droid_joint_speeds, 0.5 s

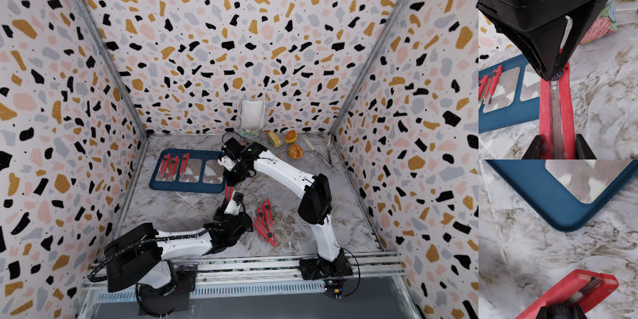R joints 43 124 119 -67 -10 11, 334 52 147, 10 32 -94, 58 -79 -21, 21. L joints -67 84 35 8 -58 -12, 257 66 129, 94 -4 -35, -17 -91 -38, 28. Camera -113 73 882, 61 -8 -79, -9 -100 3

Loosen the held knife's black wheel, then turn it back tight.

[0.00, 0.01, 0.02, 0.00, -0.01, 1.89, 0.83, 0.00, 0.01, 0.01, -0.02, -0.03, -0.03, 1.00]
